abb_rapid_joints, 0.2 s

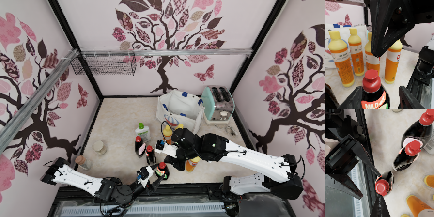R joints 67 76 76 -54 -14 -3, 94 25 244, 0 63 -78, 97 -20 -17, 0. L joints -106 28 9 12 -52 -8, 65 60 195, 58 -81 -8, -81 -58 4, 51. Camera -107 49 856, 64 -2 -76, -3 -100 0
T_ROB_R: MoveAbsJ [66.9,76.0,76.4,-54.3,-14.1,-3.4], vmax, fine, tool0;
T_ROB_R: g_MoveTo 0.0;
T_ROB_L: MoveAbsJ [-106.0,28.4,9.4,11.8,-52.3,-8.2], vmax, fine, tool0;
T_ROB_L: g_MoveTo 51.4;

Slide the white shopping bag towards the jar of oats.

T_ROB_R: MoveAbsJ [62.0,71.7,75.4,-56.9,-16.3,-7.1], vmax, fine, tool0;
T_ROB_L: MoveAbsJ [-108.5,27.6,20.8,-8.8,-57.2,-12.5], vmax, fine, tool0;
T_ROB_L: g_MoveTo 52.2;
